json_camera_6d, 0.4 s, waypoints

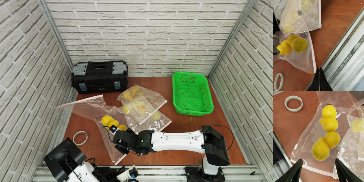R -76 264 757, -44 17 88, 57 -70 42, 70. L -71 401 718, 26 -18 95, 56 83 1, 0. Camera 883, 0 -63 -78
{"right": {"position": [-0.076, 0.264, 0.757], "rotation": [-0.696, -0.688, -0.207, 0.571, -0.704, 0.421], "gripper": 0.070}, "left": {"position": [-0.071, 0.401, 0.718], "rotation": [0.789, -0.527, -0.315, 0.557, 0.831, 0.007], "gripper": 0.000}}

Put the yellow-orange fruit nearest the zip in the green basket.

{"right": {"position": [-0.063, 0.280, 0.762], "rotation": [-0.745, -0.654, -0.131, 0.559, -0.719, 0.413], "gripper": 0.070}, "left": {"position": [-0.071, 0.401, 0.719], "rotation": [0.791, -0.523, -0.318, 0.555, 0.832, 0.012], "gripper": 0.000}}
